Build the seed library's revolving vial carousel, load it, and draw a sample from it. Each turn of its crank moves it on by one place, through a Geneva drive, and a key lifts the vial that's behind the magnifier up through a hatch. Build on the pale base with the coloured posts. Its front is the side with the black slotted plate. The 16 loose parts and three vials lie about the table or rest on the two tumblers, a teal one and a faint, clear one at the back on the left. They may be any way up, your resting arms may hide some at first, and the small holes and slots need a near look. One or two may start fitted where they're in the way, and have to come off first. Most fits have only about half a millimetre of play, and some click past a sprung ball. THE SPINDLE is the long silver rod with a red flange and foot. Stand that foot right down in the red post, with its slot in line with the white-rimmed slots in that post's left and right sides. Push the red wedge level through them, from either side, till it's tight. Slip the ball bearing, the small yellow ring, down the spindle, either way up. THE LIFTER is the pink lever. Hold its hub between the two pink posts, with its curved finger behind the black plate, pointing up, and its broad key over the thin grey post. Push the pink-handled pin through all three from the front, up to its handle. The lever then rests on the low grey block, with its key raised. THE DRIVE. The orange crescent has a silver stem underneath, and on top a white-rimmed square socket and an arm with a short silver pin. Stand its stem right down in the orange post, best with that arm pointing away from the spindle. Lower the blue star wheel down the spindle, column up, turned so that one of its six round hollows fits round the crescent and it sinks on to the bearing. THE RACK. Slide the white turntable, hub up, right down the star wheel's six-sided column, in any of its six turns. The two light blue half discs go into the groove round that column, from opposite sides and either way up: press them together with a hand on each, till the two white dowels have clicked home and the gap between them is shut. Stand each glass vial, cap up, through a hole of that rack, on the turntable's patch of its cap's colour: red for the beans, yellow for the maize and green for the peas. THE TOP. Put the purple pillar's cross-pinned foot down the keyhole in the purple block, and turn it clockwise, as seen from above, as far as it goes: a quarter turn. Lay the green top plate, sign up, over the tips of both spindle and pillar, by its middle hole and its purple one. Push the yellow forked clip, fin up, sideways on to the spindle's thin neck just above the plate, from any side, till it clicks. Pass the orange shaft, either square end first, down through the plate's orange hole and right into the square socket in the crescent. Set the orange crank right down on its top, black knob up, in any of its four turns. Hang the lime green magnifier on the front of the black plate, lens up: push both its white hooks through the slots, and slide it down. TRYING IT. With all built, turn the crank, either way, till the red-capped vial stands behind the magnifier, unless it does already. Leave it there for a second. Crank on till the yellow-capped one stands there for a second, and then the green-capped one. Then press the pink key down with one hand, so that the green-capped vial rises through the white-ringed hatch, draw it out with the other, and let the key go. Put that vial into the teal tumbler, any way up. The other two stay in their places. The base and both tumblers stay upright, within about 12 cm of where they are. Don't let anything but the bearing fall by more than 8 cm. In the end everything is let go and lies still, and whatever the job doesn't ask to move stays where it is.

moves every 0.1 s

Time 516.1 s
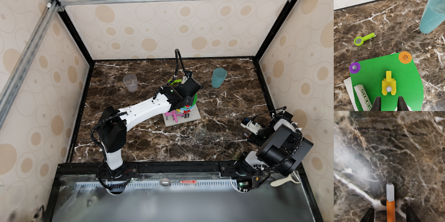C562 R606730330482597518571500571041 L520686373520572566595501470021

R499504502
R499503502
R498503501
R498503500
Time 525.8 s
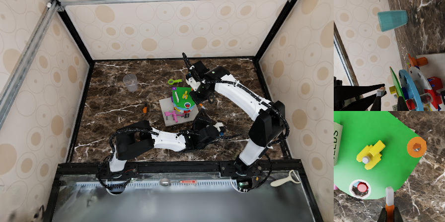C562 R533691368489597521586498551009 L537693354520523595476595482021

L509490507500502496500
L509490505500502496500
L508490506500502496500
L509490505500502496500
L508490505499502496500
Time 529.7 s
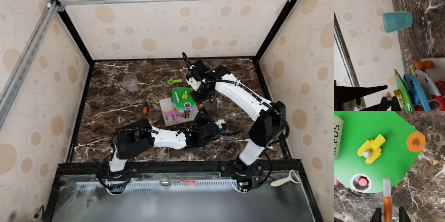C562 R533688366491597520586498552023 L539690356521522595480596483006

R502460495 L502501500
R502467493
R502481493
R501489495
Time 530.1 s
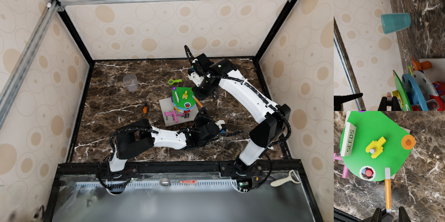C562 R534679365490597521586498551023 L539691356522523595479596482006

R500493497 L501498500
R498493500 L501498500
R497493501 L501498500
R497493502 L500498501
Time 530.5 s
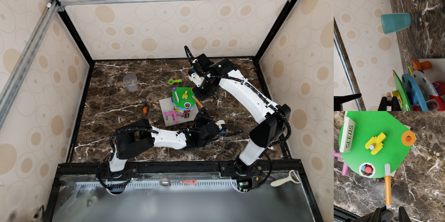C562 R535679364490597520586498552023 L539691356522523595479596482006

R497494502 L501498501
R498496501 L501498501
R499498501 L501498500
hold
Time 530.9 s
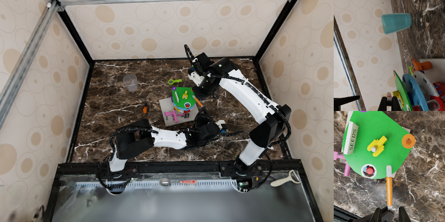C562 R534678365489597521586498552023 L539691356522523595479596482006

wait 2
R509502499496495502500
R518505498493490505500
R527508495490484508507
R534511493488480510507
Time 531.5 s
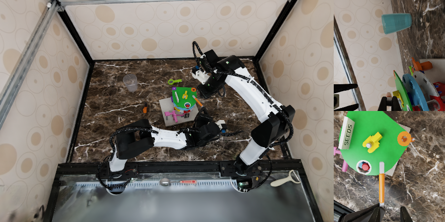C562 R540678366483597516582505556028 L539691356522523595479596482006

R532515487486476511507
R529516485485473512500
R524516483490474515506
R521516483495475518500
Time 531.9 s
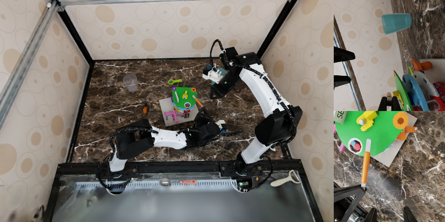C562 R552680365471596503570520569036 L539691356522523595479596482006

R517517483499478521506 L499485501499500499495
R515510485504480524500 L499470502498499498495
R506504490506484520500 L499470501497499498495
R503503493506486519500 L496460501496499496495
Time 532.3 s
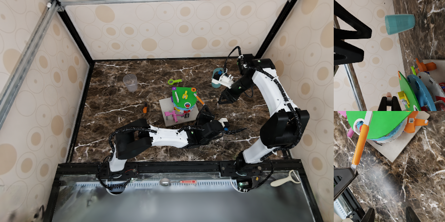C562 R560683361454589500556529577040 L541685356521524595481596480006

R502503494506487518500 L493455502496499496495
R505506492505488519500 L492450503495499496495
R505505493503491515500 L491461503496500497495
R506504492505490518508 L489467509492499495495
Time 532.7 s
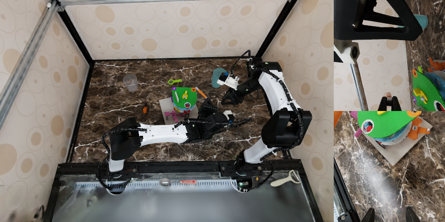C562 R563683361443582501546530583042 L541672357521525594487597478006

R509505490505488522508 L487473514489498493495
R513508488509490524507 L488478517485497489495
R514509489512493523500 L488484514482496485495
R510509490515495522500 L489495510480496484495
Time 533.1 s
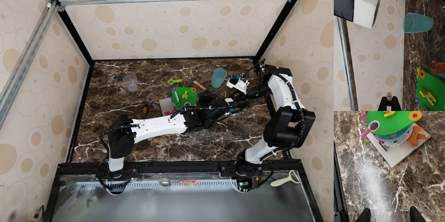C562 R570685360430571506536528589050 L540664363521533592501594466006

R509505493519497521500 L490501508478496484495
R510501497523500520506 L490506510477496484495
R511499498525501520506 L491510512477496484495
R510498499524501519505 L492516514476496484495
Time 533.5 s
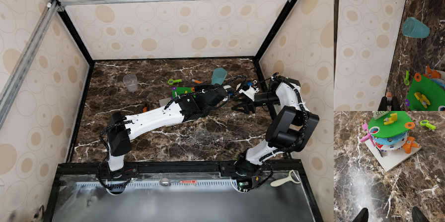C562 R576687359421557520534515593056 L537660368524544586522584451006

R509499499523501518500 L494520514476497485495
R505499499518501516500 L495519513476497484495
R503501499513501514500 L496517513477497483495
R499502499507501512500 L497514512477497482495
